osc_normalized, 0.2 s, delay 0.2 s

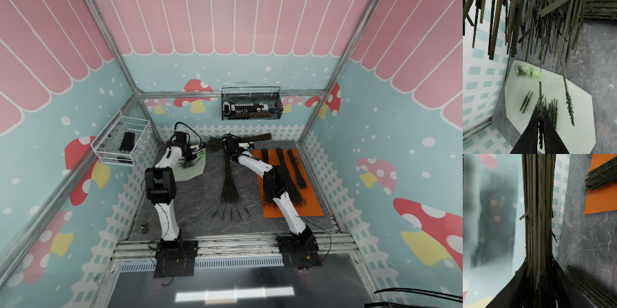R 580 -47 182, 86 -41 -31, -38 -10 -92, 37. L 522 259 122, 50 -24 -83, -83 -38 -40, 5. Camera -126 55 884, 65 -4 -76, -5 -100 2

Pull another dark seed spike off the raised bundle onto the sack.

[0.001, -0.005, -0.001, 0.012, 0.006, 0.028, 1.00, -0.071, 0.089, 0.006, 0.015, 0.007, 0.025, 1.00]
